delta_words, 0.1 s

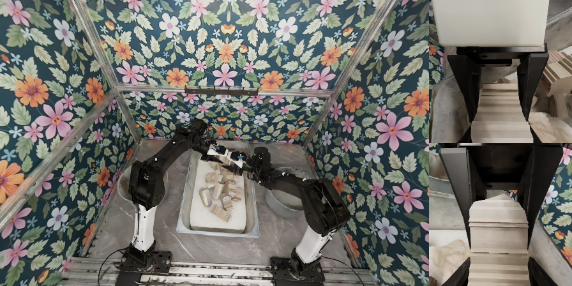R 68 668 515, -87 23 43, 33 -38 87, 56. L 44 642 512, 79 61 -5, -35 39 -85, 36. Camera 865, 1 72 69, 100 -1 0

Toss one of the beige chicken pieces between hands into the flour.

R right 0 tipaway 0 open 1 L right 0 close 2
